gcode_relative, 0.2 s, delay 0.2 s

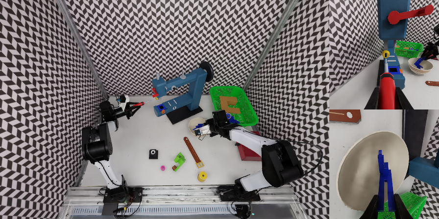R 367 -184 100, 58 24 -78, 73 28 63, 26. L 446 241 225, 46 -89 0, -89 -46 -1, 22. Camera -120 72 884, 63 1 -78, -1 -100 -2

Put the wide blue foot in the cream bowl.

T1 G91 G1 X-0.3 Y0.5 Z-0.8 A0.0 B0.0 C0.0 S0.0
T2 G91 G1 X0.0 Y0.0 Z0.0 A0.0 B0.0 C0.0 S0.0
